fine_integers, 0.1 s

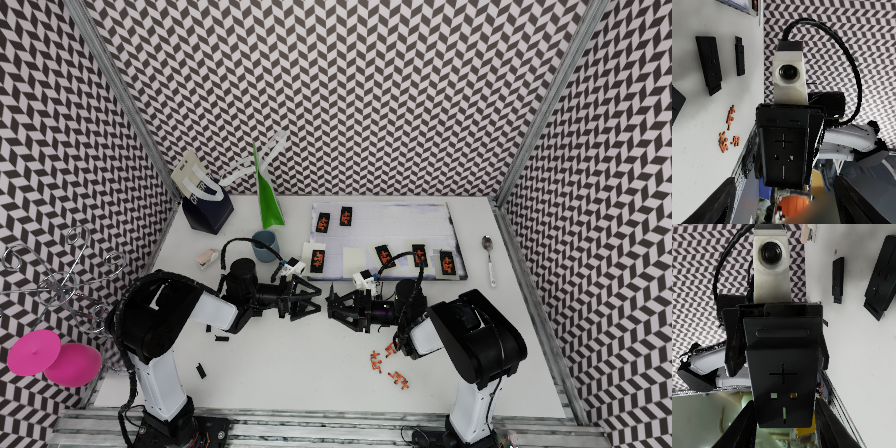R 257 -20 126, 4 100 -5, -8 -5 -100, 38. L 278 25 128, -3 -100 -6, 7 -6 100, 71. Camera -102 -61 881, 64 5 -77, 6 -100 -2
25703,-2035,12591,-16227,903,294,3819,27775,2494,12750,16289,404,-794,7149

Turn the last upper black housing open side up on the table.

25227,-1792,14217,-15795,312,112,3514,28022,1268,14425,15801,238,-32,7176
